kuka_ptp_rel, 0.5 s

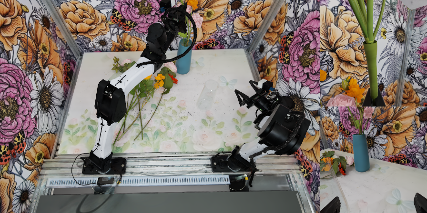R joints -41 88 20 66 -73 0, 318 -369 185, 85 53 0, 53 -85 -1, 94. L joints -35 125 115 35 0 -10, 519 -72 464, 73 -53 43, -63 -76 14, 4. Camera -160 22 888, 48 1 -88, -1 -100 -2

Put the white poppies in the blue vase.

R: GRIP(94.3)
L: PTP_REL {A1 3.13, A2 3.95, A3 -4.44, A4 8.11, A5 8.73, A6 -1.82}
L: GRIP(0.0)
